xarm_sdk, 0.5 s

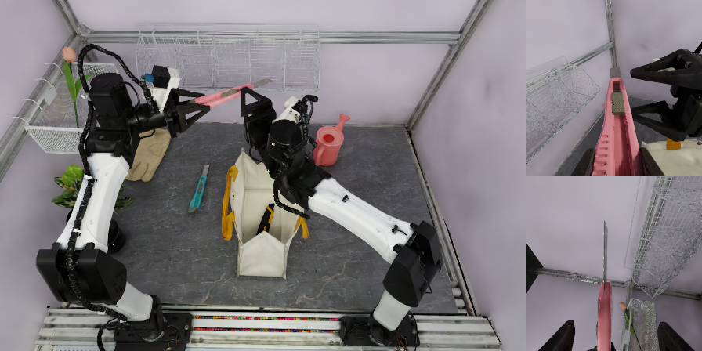R 420 52 435, 90 42 13, 15 -3 -99, 65. L 407 154 441, 42 -91 -6, -91 -41 -11, 34. Camera -106 6 921, 55 1 -83, 2 -100 0
right.set_servo_cartesian([420.3, 51.6, 434.8, -82.8, -5.0, -65.6])
right.set_gripper_position(602)
left.set_servo_cartesian([406.5, 154.0, 441.2, -118.9, -82.6, -126.6])
left.set_gripper_position(310)

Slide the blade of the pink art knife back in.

right.set_servo_cartesian([446.2, 57.9, 431.3, -83.6, -1.9, -64.9])
right.set_gripper_position(606)
left.set_servo_cartesian([406.7, 154.1, 441.4, -118.9, -82.6, -126.6])
left.set_gripper_position(0)
